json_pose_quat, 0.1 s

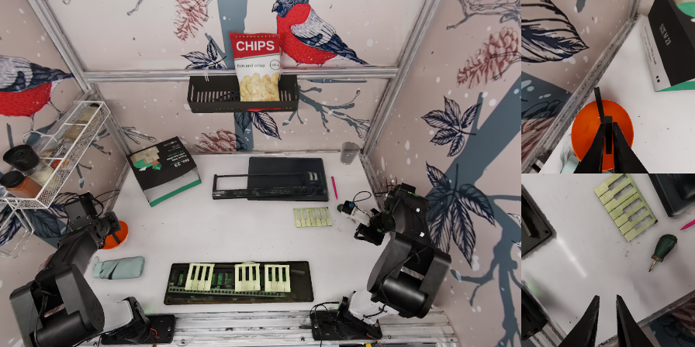R 249 -385 112, 19 28 -94, 82 -57 0, 20. L 301 472 113, 58 34 -74, 50 -86 0, 8. Camera -131 -52 874, 65 -1 -76, -2 -100 0
{"right": {"position": [0.249, -0.385, 0.112], "rotation": [0.080, -0.873, -0.456, -0.151], "gripper": 0.020}, "left": {"position": [0.301, 0.472, 0.113], "rotation": [0.093, -0.902, -0.243, -0.345], "gripper": 0.008}}

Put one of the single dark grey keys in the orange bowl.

{"right": {"rotation": [0.080, -0.873, -0.457, -0.151]}, "left": {"position": [0.299, 0.471, 0.089], "rotation": [0.094, -0.903, -0.241, -0.343], "gripper": 0.003}}
